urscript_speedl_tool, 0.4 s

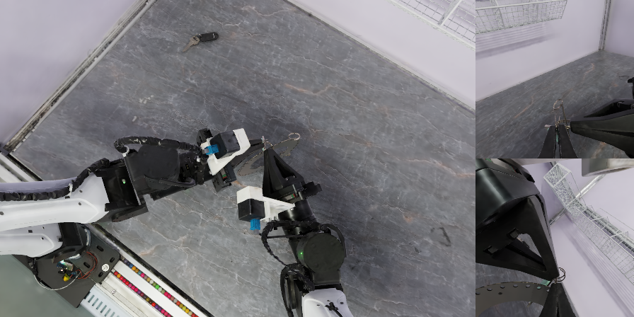R 57 594 171, -38 -10 92, 65 -74 19, 2. L 30 588 190, 91 16 39, 37 12 -92, 2. Camera 769, 0 96 27, 100 0 0

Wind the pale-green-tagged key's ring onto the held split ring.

speedl(in_tool([-0.002, 0.001, -0.001, 0.00, -0.01, 0.00]), a=5) # right
rq_move(255) # right
speedl(in_tool([0.003, 0.000, 0.000, 0.00, 0.01, 0.00]), a=5) # left
rq_move(255) # left
